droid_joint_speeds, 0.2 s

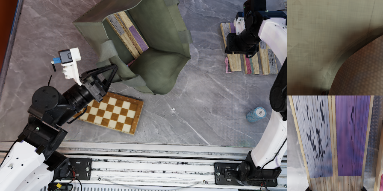R joints 1 123 94 -51 -1 0, 446 -300 28, 18 1 -98, 0 -100 -1, 48. L joints -26 43 22 19 19 -50, 256 119 252, 71 -70 -2, -43 -46 78, 18. Camera -2 22 817, 31 2 -95, 3 -100 -1

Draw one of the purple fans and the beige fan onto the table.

[0.01, -0.02, -0.02, 0.03, 0.00, 0.01, 0.95, 0.00, 0.00, 0.00, 0.00, 0.00, 0.00, 1.00]
